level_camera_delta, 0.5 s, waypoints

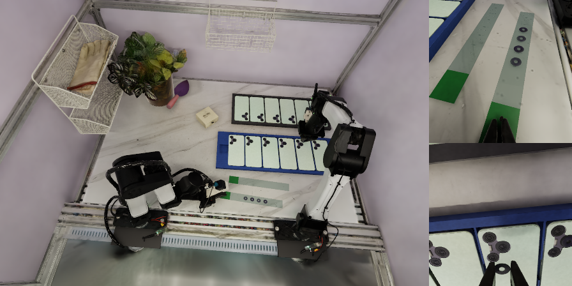R 420 862 513, 0 100 0, 99 0 -15, 13. L 57 906 272, 87 49 10, 11 1 -99, 2. Camera 919, 2 87 49, 100 -2 0

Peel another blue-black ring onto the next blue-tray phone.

R500499500500500501493 L497505499498500503501
